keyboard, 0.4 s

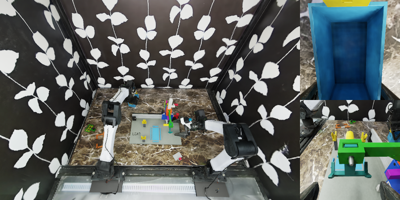R 181 763 380, -97 25 2, 1 -3 100, 87. L -149 843 657, 6 97 25, 97 -1 -23, 79. Camera 883, 1 77 63, 100 -1 0

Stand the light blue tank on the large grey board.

L> f4 w1
